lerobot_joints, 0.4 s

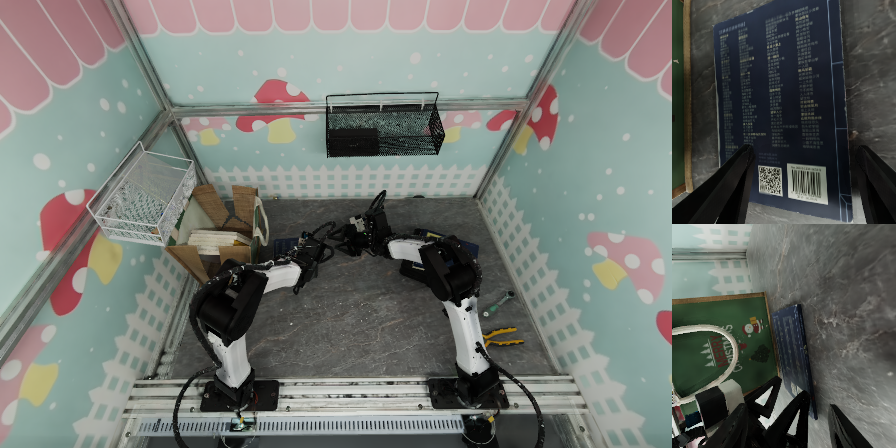R joints 26 131 85 13 -44 68, 462 49 79, 24 88 -41, -14 -38 -91, 55. L joints -30 106 57 -10 -30 -17, 399 176 35, 61 23 -75, 4 -96 -26, 70. Camera -129 47 890, 64 0 -77, -1 -100 0
{"right_j1.pos": 25.9, "right_j2.pos": 131.2, "right_j3.pos": 85.4, "right_j4.pos": 13.0, "right_j5.pos": -43.7, "right_j6.pos": 67.8, "right_grip.pos": 59, "left_j1.pos": -30.0, "left_j2.pos": 106.4, "left_j3.pos": 56.9, "left_j4.pos": -9.8, "left_j5.pos": -29.6, "left_j6.pos": -16.9, "left_grip.pos": 75}

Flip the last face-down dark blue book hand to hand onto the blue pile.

{"right_j1.pos": 25.9, "right_j2.pos": 131.0, "right_j3.pos": 85.2, "right_j4.pos": 13.0, "right_j5.pos": -43.5, "right_j6.pos": 67.9, "right_grip.pos": 58, "left_j1.pos": -30.6, "left_j2.pos": 108.3, "left_j3.pos": 56.0, "left_j4.pos": -7.4, "left_j5.pos": -29.7, "left_j6.pos": -12.6, "left_grip.pos": 75}
